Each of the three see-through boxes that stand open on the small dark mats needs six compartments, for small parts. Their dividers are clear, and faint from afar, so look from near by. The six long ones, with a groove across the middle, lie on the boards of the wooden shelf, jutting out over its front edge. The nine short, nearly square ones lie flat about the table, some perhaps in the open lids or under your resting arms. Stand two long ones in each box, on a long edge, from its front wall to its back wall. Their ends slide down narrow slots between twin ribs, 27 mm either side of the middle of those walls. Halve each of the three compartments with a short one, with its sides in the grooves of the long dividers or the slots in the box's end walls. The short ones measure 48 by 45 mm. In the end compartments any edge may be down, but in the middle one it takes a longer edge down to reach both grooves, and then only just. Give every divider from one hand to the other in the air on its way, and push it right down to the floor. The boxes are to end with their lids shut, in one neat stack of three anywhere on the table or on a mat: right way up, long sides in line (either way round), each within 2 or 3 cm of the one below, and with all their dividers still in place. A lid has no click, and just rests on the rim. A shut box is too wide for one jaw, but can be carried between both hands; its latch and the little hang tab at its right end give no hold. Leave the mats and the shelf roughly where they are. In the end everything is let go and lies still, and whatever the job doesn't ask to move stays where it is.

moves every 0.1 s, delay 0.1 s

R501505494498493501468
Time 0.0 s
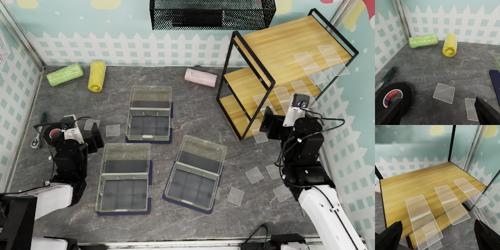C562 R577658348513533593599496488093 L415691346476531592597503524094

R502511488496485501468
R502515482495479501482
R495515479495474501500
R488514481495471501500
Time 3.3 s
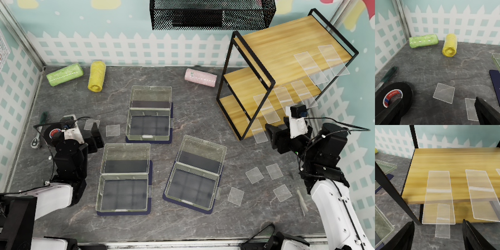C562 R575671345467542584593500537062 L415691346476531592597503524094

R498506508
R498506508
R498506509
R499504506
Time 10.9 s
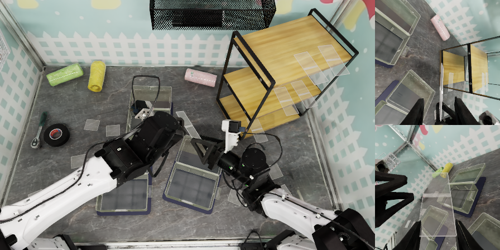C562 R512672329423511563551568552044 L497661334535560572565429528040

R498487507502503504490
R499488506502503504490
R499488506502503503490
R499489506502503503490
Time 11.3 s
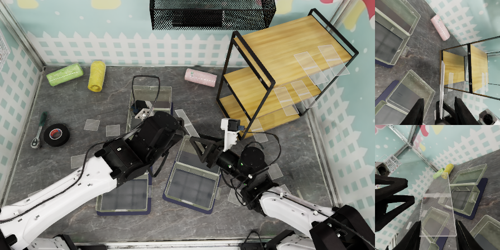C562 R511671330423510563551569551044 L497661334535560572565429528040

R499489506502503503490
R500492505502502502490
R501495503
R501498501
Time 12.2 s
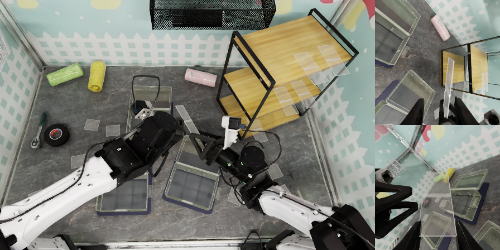C562 R511669331424507565550570552044 L497661334535560572565429528040

L516499508502504506500
L514500507502504507500
L506502504501502506500
L502504503501501505500
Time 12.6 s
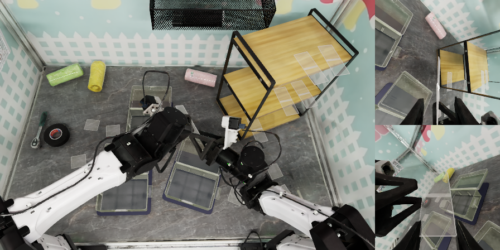C562 R511669331424507565550570552044 L503660337536560572568431523040

L501507503501500504500
L502509504500500503500
L503509506
L504507507
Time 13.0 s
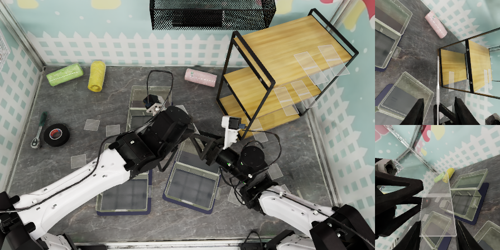C562 R511669331424507565550570552044 L503662337535561571570433523040

L504503506
L503499505
L502497504
L501496504
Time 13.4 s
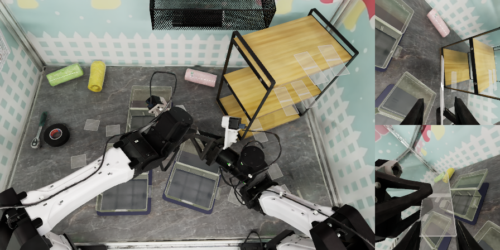C562 R511669331424507565550570552044 L504664338534562570571434524040

L502497503
L502497503
L501498503
L500499502
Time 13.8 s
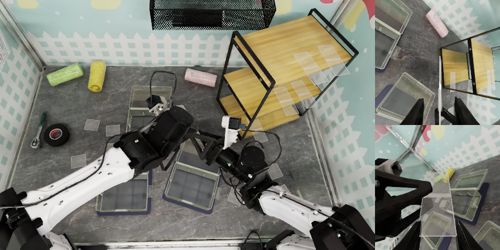C562 R511669331424507565550570552044 L505664338535561571571433523040

hold
hold
hold
L499501501501499500460
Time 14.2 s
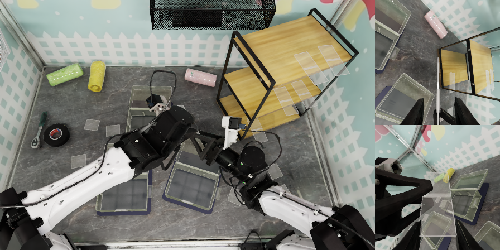C562 R511668331424507565550570552044 L505663339535561571571433523040

L499501500500499500460
L499501500500499500482
R499502500 L499501500500500500494
R500502500 L499501500500500500494
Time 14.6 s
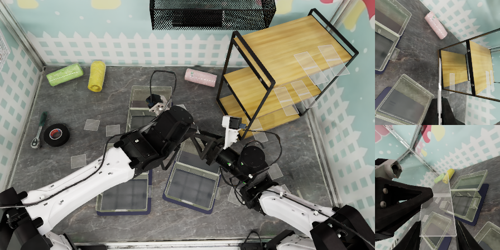C562 R511668331424506565550569552044 L505663339534560572571433523006

R500502500 L500501500500500500494
R500502500
R499502500
R499502500
R500502500
hold
R500502500
R499502500
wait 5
R500501500500500500519
R500500500500500500519 L500500500
R500500500500500500517
hold
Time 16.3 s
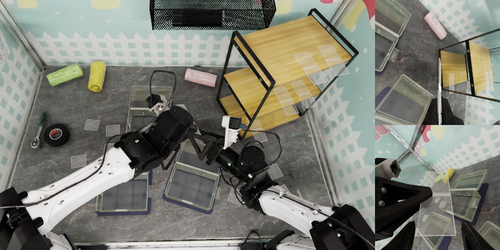C562 R511669331424507565550569551060 L505663339535560572570432522006

R506498495
R511499490
R525498485500501498500
R537499481500503496500
R542502481500503494500
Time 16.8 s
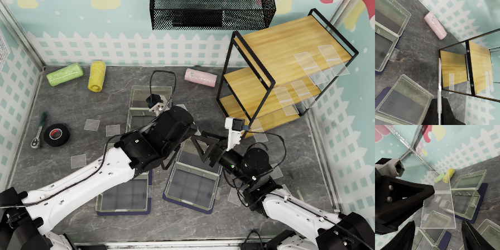C562 R515667329425506565551569552061 L505663339535560572570432522006

R542507487499504490500 L489503490497500503494
R542515494497504487500 L478505480494500505494
R543518498496505485500 L469507472492501507494
R542517498496504484500 L462506467491501508494
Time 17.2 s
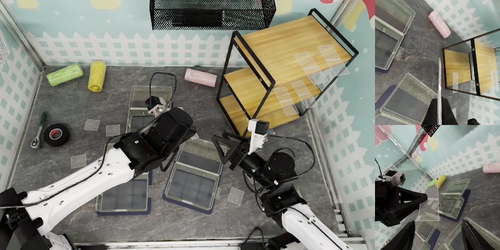C562 R533664328432510573562561549061 L501667336531565569574438526006

R541512498497504484500 L461504467491501507494
R540505498499503485500 L460509466490502508494
R525503497499501489500 L470509475491502506494
R525504497499500489500 L469512476490502507494
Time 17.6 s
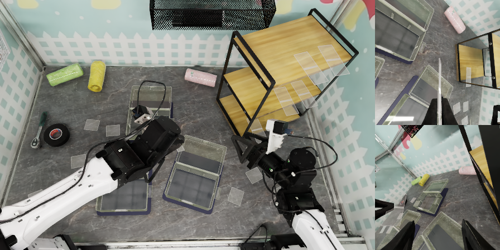C562 R546666330440519577573553544061 L492668328527571565578444529006

R528504497499501488500 L467512474490502508494
R540500500501504487500 L461515469489502509494
R527499498501502490500 L469509475491502506494
R525499498501501490500 L469509475491502506494
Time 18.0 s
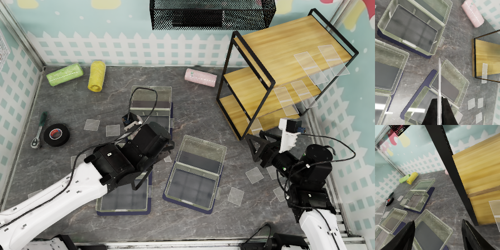C562 R557666331447526581581544539061 L483672322521579558582453533006

R528500499501501489500 L467511473490502507494
R538499501501504487500 L461515468488502509494
R527499500501502490500 L469510474491501507494
R524501501500501490500 L469510473491501507494
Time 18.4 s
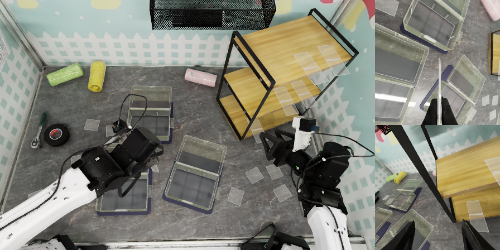C562 R568666332454530584587534535061 L475676315516584551585462536006

R527502504500501489500 L467513471490502507494
R536501508500504487500 L460516467488502509494
R526500506500503490500 L469511474490501507494
R524500508500502489500 L470511473490502507494
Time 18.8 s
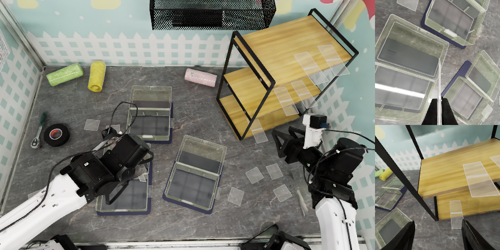C562 R578666335462535586592524531061 L466679309510589544588471538006

R527502511499503488500 L468513471489502507494
R532502514498505487500 L462515468488502508494
R528502510498505489500 L469511472490501507494
R520503510499504491500 L475512475492501505494
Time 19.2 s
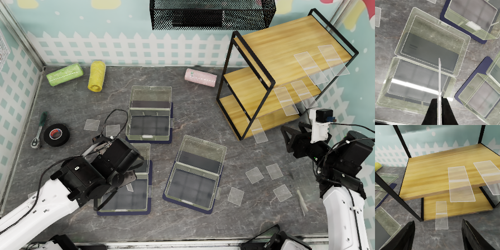C562 R586666339468539586595514529061 L458683303504593537590481540006

R515505511499503493500 L480514478493501504494
R513505512499503494500 L480515480494501503494
R513502512500503494500 L483512483495501502494
R511498511501503495500 L486509486496501501494
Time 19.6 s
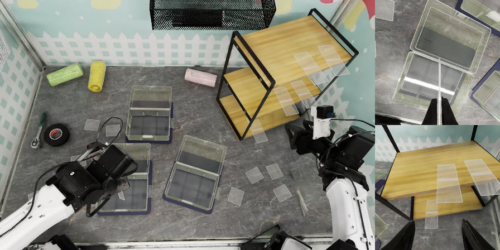C562 R590669343472543586596509527061 L452687298500595532591487540006

R509496510502503495500 L488507487496500501494
R507497509502503496500 L490506488496500500494
R507497509502502496500 L490506488496500500494
R507497509501502497500 L490506488496500500494
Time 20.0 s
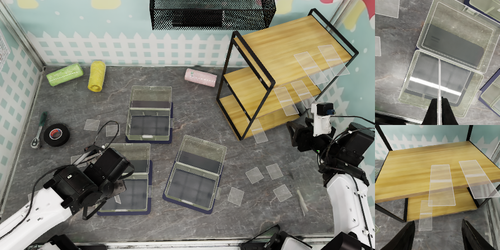C562 R592670345475544586597505525061 L450689296498595530591489539006

R507496509501502497500 L490506488497500500494
R504496506502502498500 L492504490
R503496504 L494502491
R502496502 L496500493
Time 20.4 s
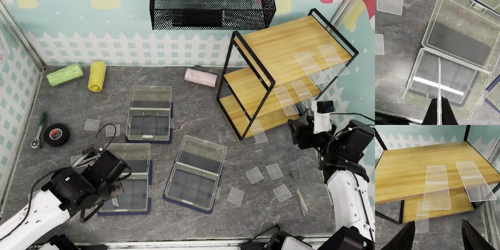C562 R594670347477545586597503524061 L448691295498596529591490539006

R501497501 L496501493
R501498501 L496500493
R501498501 L496501493
L496501493
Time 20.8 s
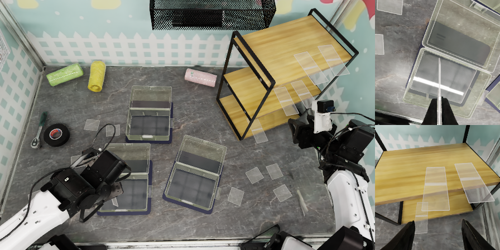C562 R594670347478544587597502524061 L448691295498596529591489539006

L497501494
L498501496
hold
hold
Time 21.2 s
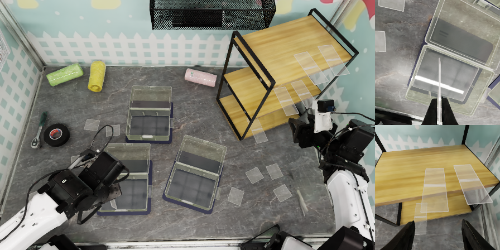C562 R594669348478544587597501524061 L447691293499596528591490540006

hold
hold
hold
R495506509501499500500 L501504503
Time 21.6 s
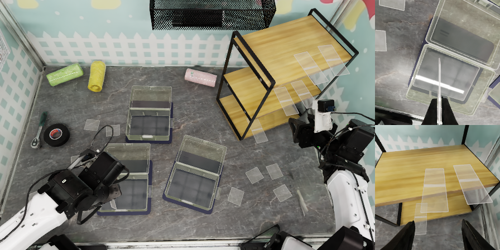C562 R594669348478544587597502523061 L447691293498596527591490540006

R492511516502498500500 L503507505499500500494
R492513518 L503508505
R496516517 L505509507
R499512516 L506510507500500499494
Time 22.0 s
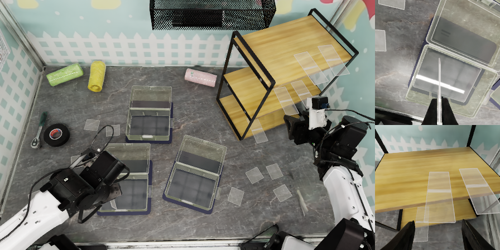C562 R591671352476542587597501526061 L447692293498596526591491540006

R499509514 L506510507
R501506510 L505509506
R502503506 L504509505
R503501503 L504509505
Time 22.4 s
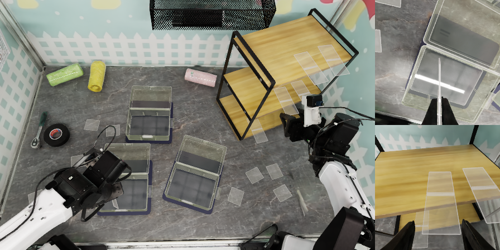C562 R590673355476542587597502526061 L448695294498597526591491540006

R502502503 L503511504
R502502502 L503511504
R502503502 L503511504
R501502502 L503508504
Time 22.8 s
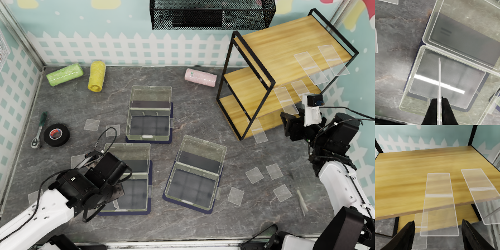C562 R590673355477542588597501525061 L448698294498597526591491540006

L504505505
L503503504
R501498501 L503502504
R501498501 L502502503
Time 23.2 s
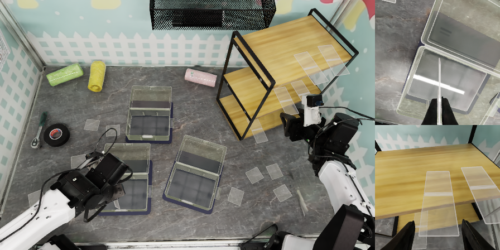C562 R591674356477543587597502525061 L448699295498597526591491540006

R500498501 L502502503
R500498501 L502502502
R500498500 L502501501
hold
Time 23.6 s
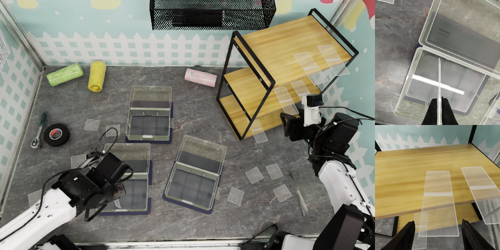C562 R591674356477543587597502525061 L448699295499596526591490540006

hold
hold
R500499500501500499460 L500500500499507502494
R500499500501500499460 L500500500499515504494
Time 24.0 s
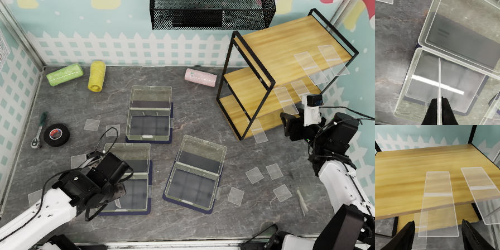C562 R591674356477542588597502525052 L449699295499596526591490540006

R500499500500500499460 L500500500500521505494
R500500500500500500460 L500499500500524506494
R500500499500499500460 L500499500500526507494
L500499500500526507494
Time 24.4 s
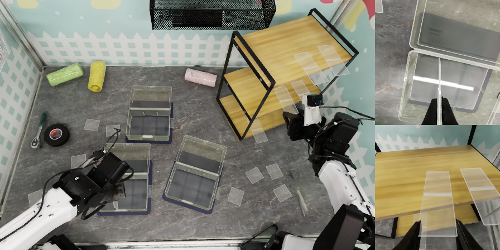C562 R591674356477542588597501525044 L449700295499597526597495523006

L499499501500519505494
L499499501500512503494
L499499501501506501494
L500499500501503501494
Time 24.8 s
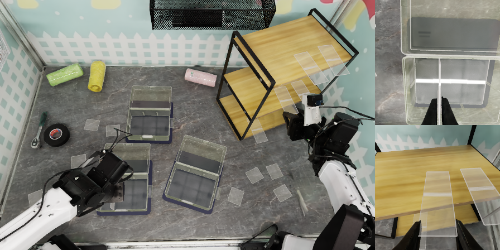C562 R591674356477542588597501525044 L449700295499597526600500505006

hold
L500498501
L500498501
L500498501
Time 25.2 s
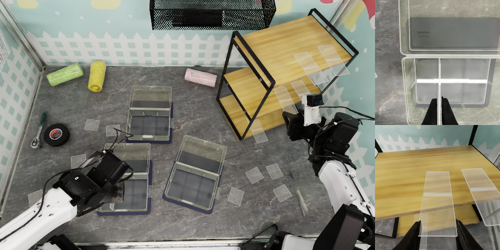C562 R590674356476542588597501526044 L449700295499597525600500503006

L500498501
L500498501
L500498501
L500501501
L499505500
L499505500
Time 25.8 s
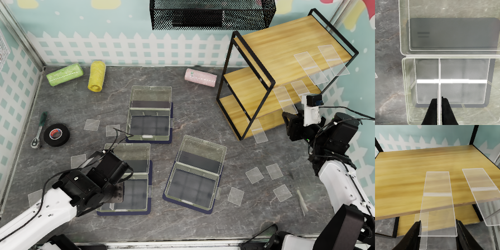C562 R590674356476542587597501526044 L449700295499597526600500503006

L499507500
L500506501
L500508501
L500509501
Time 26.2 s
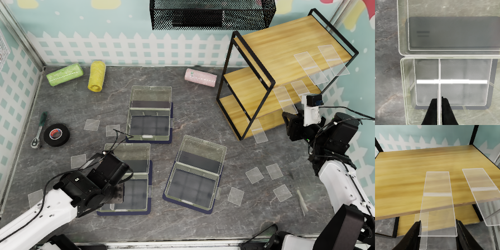C562 R590674356476542587597501526044 L448702295499597526600500503006

L500507501
L500505501
L500504501
L499504500
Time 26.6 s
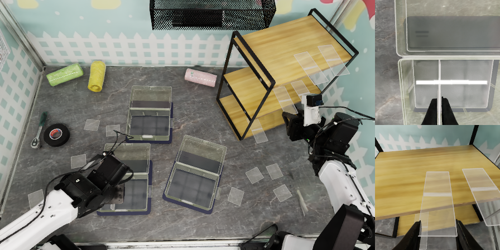C562 R590674356476542587597501526044 L449703295500596527600500503006

L499504500
L499503500
hold
hold
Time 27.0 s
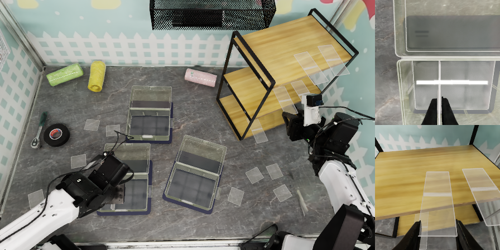C562 R590674356476542587597501526044 L448704296499596527600500503006

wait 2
L500504499
L500508499
L500510499
L501509500
L502507501
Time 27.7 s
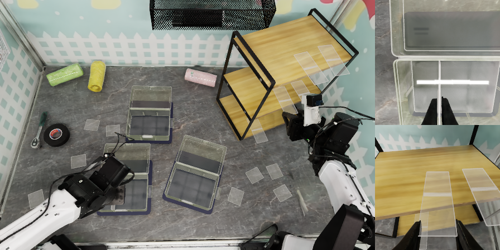C562 R590674356476542587597501526044 L448706295498597526600501503006

L502507501
L502508501
L501505501
L501504500
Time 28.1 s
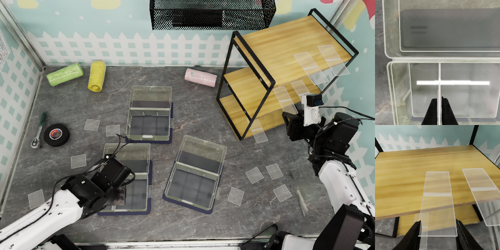C562 R590674356476542587597501526044 L448708295498596527600501503006

L500503499
L501503499
L501503499
L501503499
L500503499
L500503499
L500503499
L501503499
L501503499
L500503499
L500503499
L500503499
R503493491 L500502499499500500534
R506487482 L500500500500500500534
R510486469 L500499500500500500524
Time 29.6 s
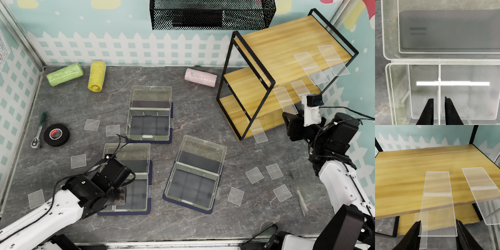C562 R591674355476543587597502525044 L448709295498596526600501503027

R510487460 L502495502
R508496454 L502495502
R500509465497497502490 L502495502
R491515463495494505490 L501488502
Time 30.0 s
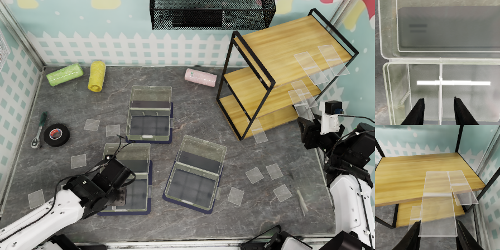C562 R598665345481539590598498522044 L448710295498596526600501503039

R485515460494493508490 L501482501
R484512452494492509490 L501476501
R475509454494490512490 L506462505502499497500
R464511458493488516490 L510453507503498496500
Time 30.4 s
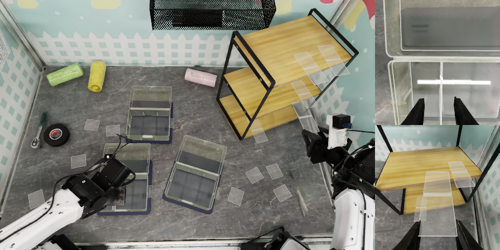C562 R599665333478540589597501524044 L448707295497597526600502503039

R457514463492486518490 L512450506502498495500
R455513464492487520490 L518455507502496493500
R456512465492488520490 L523461507501494490500
R456510465493488521490 L529465509501493488500
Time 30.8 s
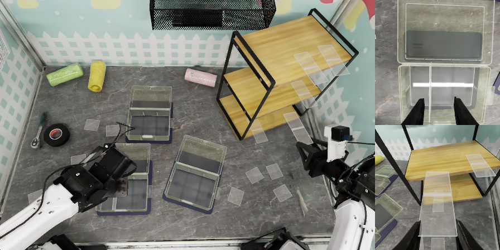C562 R590665324465541584594513533044 L453694300502595530600496506039

R456510465493488521490 L533467511501492487500
R456509465492488522490 L534466513502491486500
R455507465492488522490 L535465514503491486500
R452504469493489522490 L535464514503491485500
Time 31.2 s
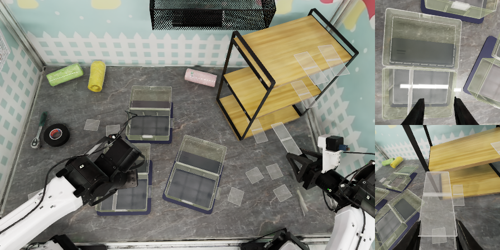C562 R579665314449539577586531541044 L464684305512593534598483514039

R448500474494491522490 L536464515503491485500
R447499479494492522490 L536463516503491484500
R446499490493495522490 L536463517504491484500
R452498502492498522490 L537462517504491484500
